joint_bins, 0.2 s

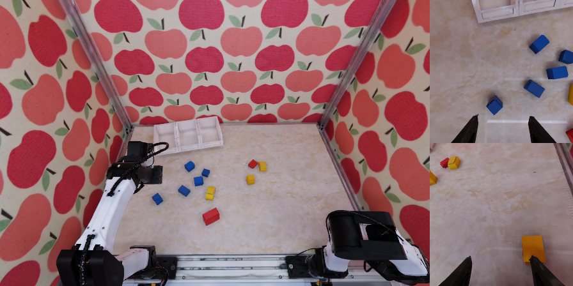R joints -101 74 31 -74 -47 -111, 106 -411 86, 78 16 -61, 6 -98 -19, 66. L joints -1 69 62 -54 0 -1, 294 301 186, 49 -1 -87, -1 -100 0, 56. Camera -126 43 883, 64 2 -77, 0 -100 -2

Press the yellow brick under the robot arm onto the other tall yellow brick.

128 128 129 127 129 129 180 128 128 128 128 128 128 152
